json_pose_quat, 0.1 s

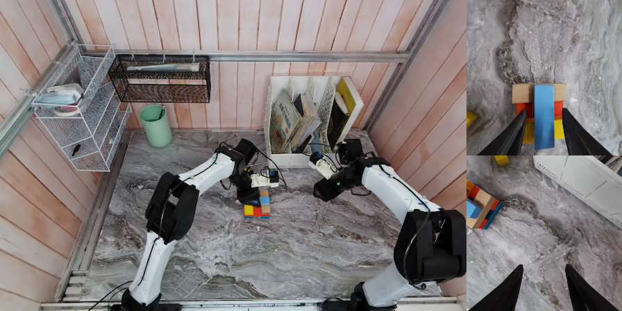R 357 -255 116, 31 21 -93, 57 -82 0, 60. L 351 -35 68, -12 -50 -86, -99 0 13, 50. Camera -120 60 886, 63 -1 -77, -2 -100 0
{"right": {"position": [0.357, -0.255, 0.116], "rotation": [0.057, -0.937, -0.292, -0.183], "gripper": 0.060}, "left": {"position": [0.351, -0.035, 0.068], "rotation": [0.229, 0.692, -0.671, 0.137], "gripper": 0.050}}

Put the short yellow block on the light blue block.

{"right": {"position": [0.365, -0.241, 0.113], "rotation": [0.063, -0.932, -0.300, -0.192], "gripper": 0.061}, "left": {"position": [0.352, -0.032, 0.087], "rotation": [0.227, 0.695, -0.669, 0.133], "gripper": 0.051}}
